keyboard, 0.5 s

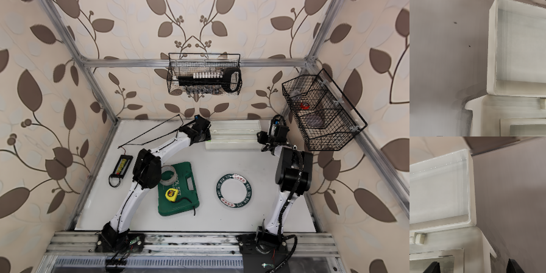R 326 804 649, -15 55 82, 95 32 -5, 47. L -13 801 648, 21 76 62, 96 -29 3, 47. Camera 881, -1 78 62, 100 1 0

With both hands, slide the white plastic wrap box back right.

R> d1 r32 s2 i7 l6 L> d1 r30 s7 i5 e1
